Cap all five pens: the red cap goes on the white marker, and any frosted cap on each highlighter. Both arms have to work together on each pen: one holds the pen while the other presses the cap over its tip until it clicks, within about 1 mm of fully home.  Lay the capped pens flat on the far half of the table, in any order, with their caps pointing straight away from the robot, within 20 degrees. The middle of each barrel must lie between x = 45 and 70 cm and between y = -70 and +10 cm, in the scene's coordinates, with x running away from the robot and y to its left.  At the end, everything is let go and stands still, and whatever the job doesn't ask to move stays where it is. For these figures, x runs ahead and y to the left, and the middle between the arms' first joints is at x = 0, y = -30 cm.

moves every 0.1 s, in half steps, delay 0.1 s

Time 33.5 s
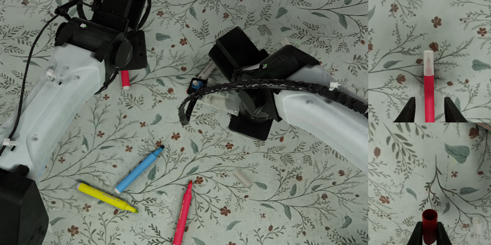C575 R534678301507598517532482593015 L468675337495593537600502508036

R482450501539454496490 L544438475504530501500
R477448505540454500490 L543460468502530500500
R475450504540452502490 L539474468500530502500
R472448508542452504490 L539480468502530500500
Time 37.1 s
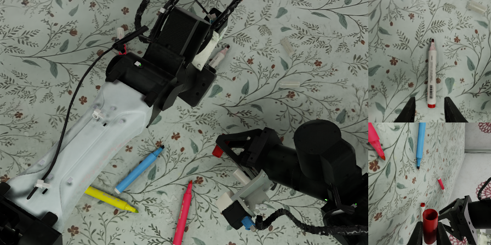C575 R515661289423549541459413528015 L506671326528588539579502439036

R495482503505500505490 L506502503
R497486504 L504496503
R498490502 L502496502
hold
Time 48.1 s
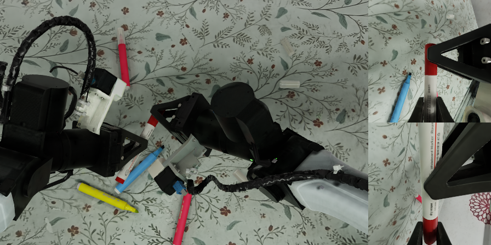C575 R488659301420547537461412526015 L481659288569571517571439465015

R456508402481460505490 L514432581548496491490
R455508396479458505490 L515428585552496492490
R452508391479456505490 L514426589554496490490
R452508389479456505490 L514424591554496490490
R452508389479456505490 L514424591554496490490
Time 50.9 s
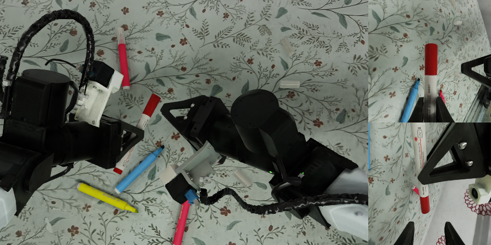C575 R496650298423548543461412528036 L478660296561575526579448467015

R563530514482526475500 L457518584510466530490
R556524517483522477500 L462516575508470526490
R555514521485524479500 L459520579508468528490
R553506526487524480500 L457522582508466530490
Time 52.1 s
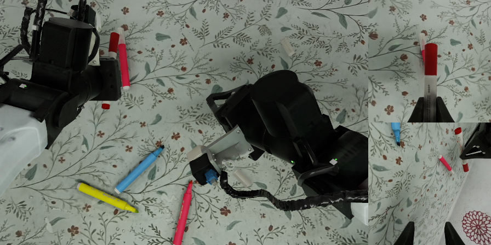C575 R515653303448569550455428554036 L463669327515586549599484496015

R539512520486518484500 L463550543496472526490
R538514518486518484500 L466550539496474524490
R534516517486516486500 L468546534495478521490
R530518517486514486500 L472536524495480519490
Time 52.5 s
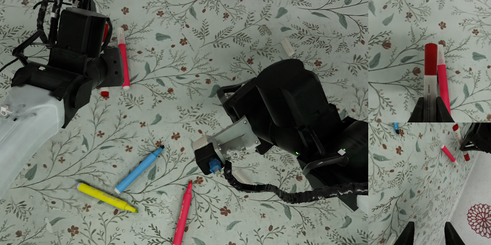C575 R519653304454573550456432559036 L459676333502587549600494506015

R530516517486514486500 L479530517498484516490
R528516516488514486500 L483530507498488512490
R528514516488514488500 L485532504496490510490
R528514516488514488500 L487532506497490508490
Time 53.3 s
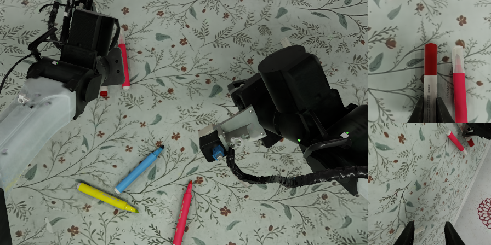C575 R523654306461578549459438567036 L457682335495588547599500511015

R519512511492508489500 L493514509501492504490
R517512511493506491500 L493508509503492505490
R515512510493506491500 L493506509503492505490
R515512510493506491500 L493508509503492505490
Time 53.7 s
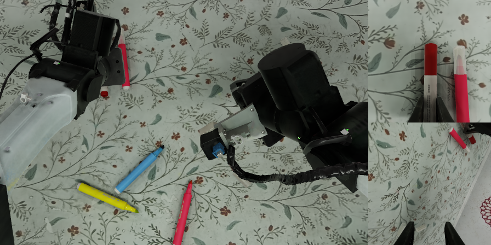C575 R524654306462579548459439568036 L457683335495588548599500511015

R515512510493506491500 L493508507501494504490
R513510508495504493500 L495508505501494504490
R510506502 L497506504
R504504499
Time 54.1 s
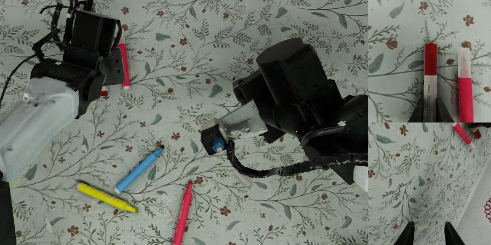C575 R525656307466581547458442570036 L456684336492587548599502514015

hold
hold
hold
hold
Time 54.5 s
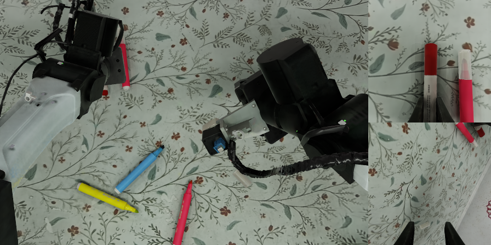C575 R526656307467582547458443571036 L456684336491587548599502514015

R505500505498502498500 L500498500498502500522
R511502508494506497500 L500498500498502500522
R526504516489514492500 L500490500498502500518
R538508518483522489500 L499486496
R546512519478526488500 L500468488496504499500
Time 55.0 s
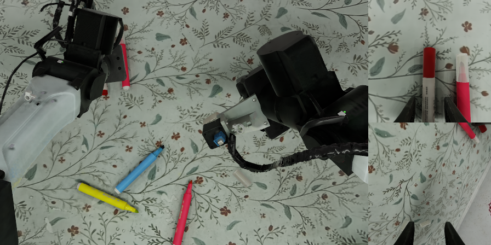C575 R528655310471584546460446574036 L456683337491587549599502514035

R548516514476528488500 L501450482496508501500
R547518507476526488500 L504432460494516501500
R542518502476522488500 L511410445496526499500
R538516500477520490500 L516394434498532498500
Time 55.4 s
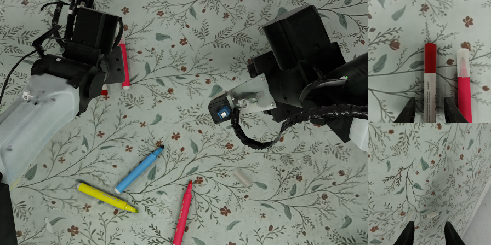C575 R534656314481589540468455584036 L456679334492588547599504511035

R536516500479520491500 L521408416496536497500
R537516498479520493500 L525434403492540499500
R535516497479520493500 L526458395488542498500
R535516499477520492500 L527472391488542500500
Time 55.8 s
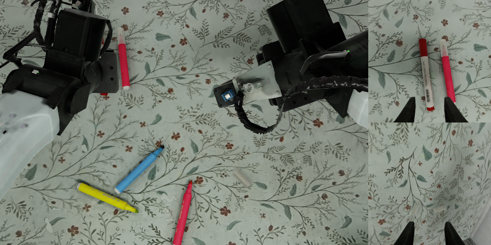C575 R539658316487593535475463590036 L459667324500588548600503495035

R535518499477520492500 L527472391490544498500
R535518497477518492500 L527470393490542498500
R537520496477518494500 L527472393492544499500
R537518494475518494500 L527474393492544499500
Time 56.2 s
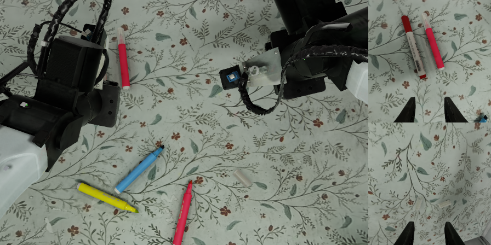C575 R543659319493596528483471594036 L463664310508590544597503477035

R533518493477518494500 L525482393492542501500
R531520493474518496500 L525486391490544500500
R530522490472520496500 L525490391490544500500
R530520490474518496500 L522494396490540500500
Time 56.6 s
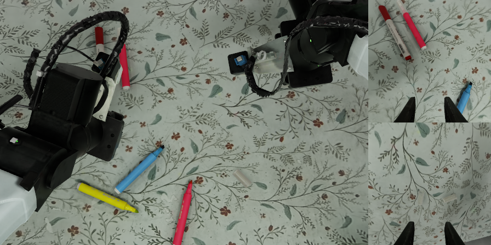C575 R548661322497598521492479597036 L467662297514591540591503459035

R530524488472520498500 L524500395490544500500
R529526484470520499500 L524504396490546500500
R523524483472518500500 L520506410490540500500
R519530481472518500500 L519516428490538500500
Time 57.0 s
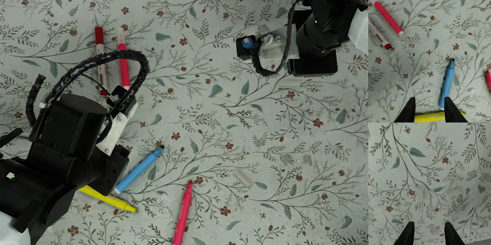C575 R553663325500599513501487599036 L471662285519592534582504443035

R514532476473516502500 L521526443492538501500
R510528475477512503500 L516526452492530501500
R506530475482508501500 L513528466494522499500
R502528474486504502500 L513526482496514497500
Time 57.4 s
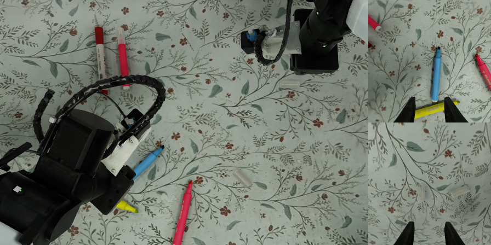C575 R555667324501600506508494599036 L474665280522593529574504433035

R498530475488502502500 L512530488496510497500
R498534475488502502500 L512532490494508497500
R500540474488502502500 L512530488494506497500
R500542474488500502500 L512526490497506495500
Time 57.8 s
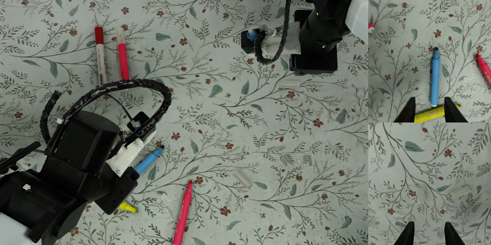C575 R555668325500600507509493599036 L475668281522593529573504432035

R500542474488500502500 L510524487497506495500
R500540476488500502500 L510526489495506495500
R500534476488500500500 L508520487494506497500
R500530474488500500500 L506516485494506497500
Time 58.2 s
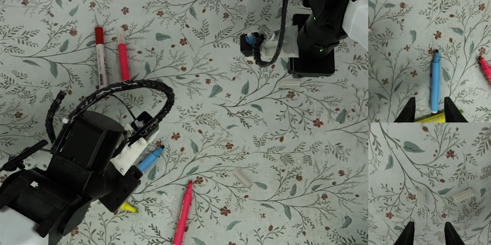C575 R555671325500600507509493599036 L476671282522593529573504431035

R500526472488500500500 L505510483494504497500
R502524472486500500500 L505508483497504495500
R502522472486500500500 L505508483496504497500
R502522472486500500500 L505508483494504497500
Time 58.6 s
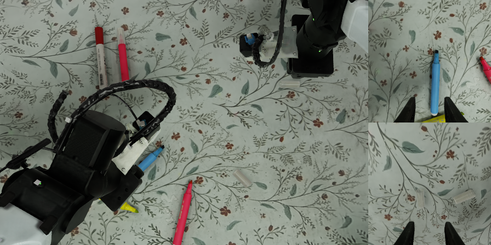C575 R555671325500600507509493599036 L476671281522593529572504431035

R502520472488500500500 L502506484494504497500
R501514478490500500500 L502502488
R500506486494500501500 L500502490
R499500494 L499498494
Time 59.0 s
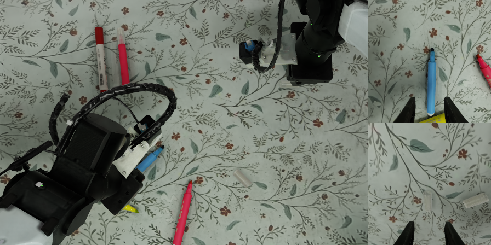C575 R555674322500600502509498600036 L477672280524593527571502430035

L498498498
L498496500
L498496500
L498496500
L498496500
L498496500
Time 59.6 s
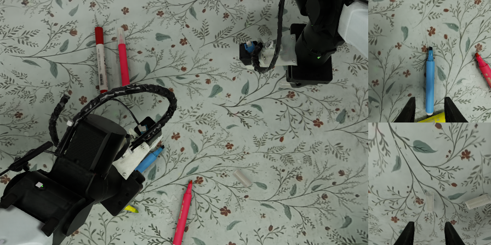C575 R555674321500600501509499600036 L477673279524594526571501430035

L500496500
L500496502
hold
hold
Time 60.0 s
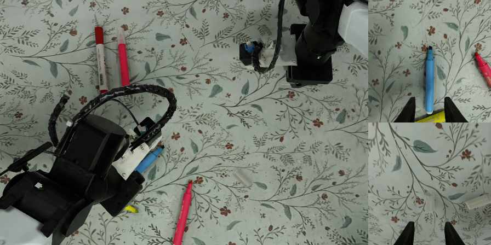C575 R555674321500600501509499600036 L477672279524594526571501430035

hold
R504514501500498500500 L509514509
R508530501500494500500 L518528517
R508542503502492500500 L521542521
R506542511504492501500 L523550524502500500500
R503538517506492501500 L521546523
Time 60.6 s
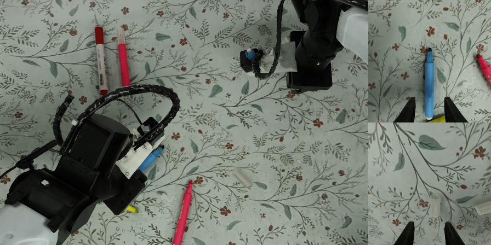C575 R556679319500600498507502600036 L478676280524594525570501429035

R501532518506492501500 L519536523
R502530516506494501500 L513534520
R502526514504494501500 L509534518
R502522512 L508530513
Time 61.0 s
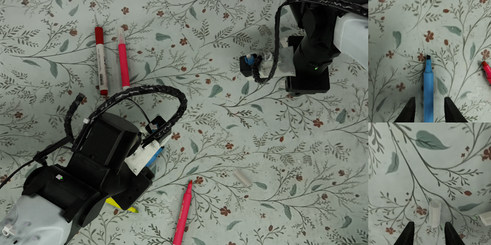C575 R556682320500600500506500600036 L481679282525593526570501428035

R502520512 L506530511
R502522510 L505532509
R502524510 L505536509
R503520509 L503534507
